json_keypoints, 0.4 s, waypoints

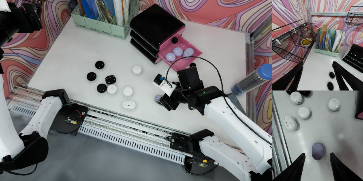R 166 -121 74, 18 50 -85, 94 -35 -1, 60. L 198 362 387, 93 23 -27, 24 -97 0, 72. Camera -96 -66 696, 38 10 -92, 28 -96 0
{"right": {"points": [144.6, -181.1, 175.5, 128.9, -107.1, 74.2, 203.7, -135.0, 73.7]}, "left": {"points": [86.1, 334.3, 419.6, 209.2, 317.8, 387.0, 187.0, 406.6, 386.7]}}

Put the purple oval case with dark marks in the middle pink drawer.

{"right": {"points": [147.6, -181.1, 115.5, 129.9, -107.1, 14.3, 206.6, -133.5, 14.0]}, "left": {"points": [85.9, 334.2, 419.7, 209.0, 317.7, 386.9, 186.7, 406.6, 386.6]}}
